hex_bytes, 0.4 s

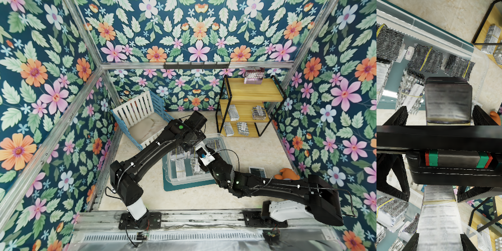R 71 657 383, -39 19 90, 79 -44 44, 41. L 30 646 427, 22 88 42, 80 -41 44, 73. Camera 885, 0 77 63, 100 0 0

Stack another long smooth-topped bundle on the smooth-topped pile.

7F980A7F580B802800B047C980B89A7EC7FB7F53E7
